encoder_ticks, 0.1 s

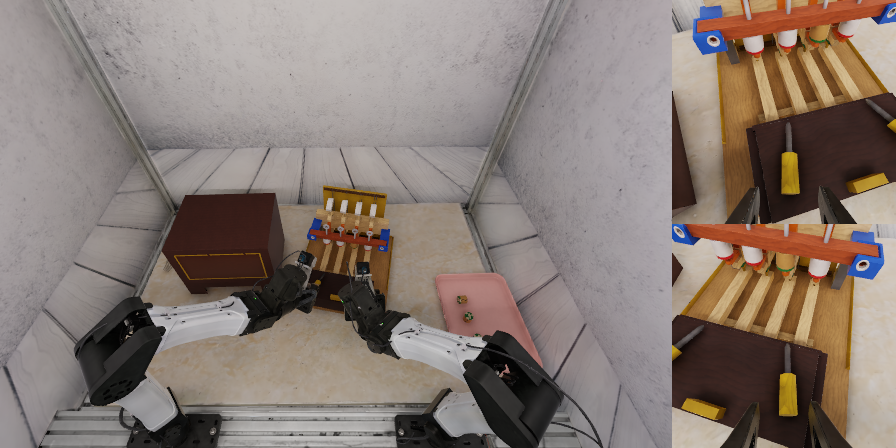R joints 43 77 35 -1 30 25, 308 -133 109, 79 6 -61, 7 -100 0, 36. L joints -48 95 52 3 -16 -15, 330 7 114, 69 -37 -62, -45 -89 3, 40. Camera -129 -73 881, 67 1 -74, 0 -100 -1
2541,2919,2445,2033,2389,2338,36,1500,3125,2641,2077,1870,1876,40

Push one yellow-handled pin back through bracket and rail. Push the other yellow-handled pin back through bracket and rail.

2541,2919,2445,2033,2389,2338,36,1500,3131,2641,2078,1869,1877,39
